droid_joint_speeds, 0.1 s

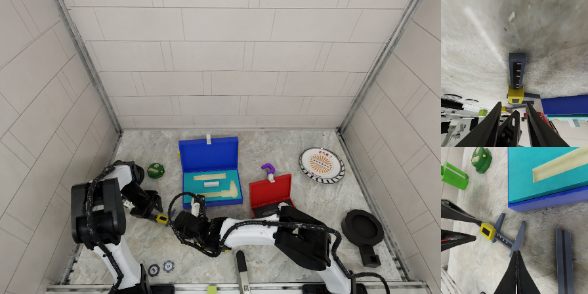R joints 71 125 82 -9 20 69, 227 183 37, 51 44 -74, 6 -87 -48, 0. L joints 13 105 64 -63 21 -56, 263 297 42, -15 -39 -91, 94 -34 -1, 38. Camera -122 66 886, 65 -1 -76, -1 -100 1

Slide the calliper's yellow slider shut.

[0.00, 0.02, -0.05, 0.07, 0.00, 0.00, 1.00, -0.02, -0.03, -0.09, 0.11, 0.01, -0.01, 0.58]
